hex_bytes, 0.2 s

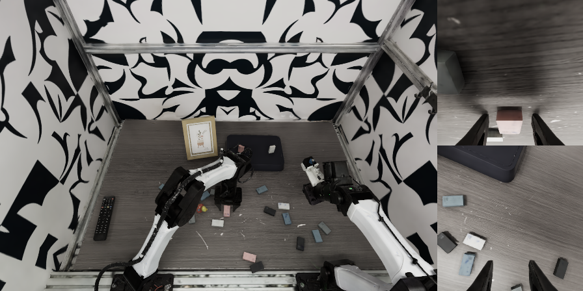R 338 760 401, -6 84 54, 93 -14 33, 36. L 43 886 379, -2 96 -28, 100 0 -6, 46. Camera 900, 1 79 62, 100 -1 0

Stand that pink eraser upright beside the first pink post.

7EF7A783D8487676F89B57EE8017B97DD8097F3D72
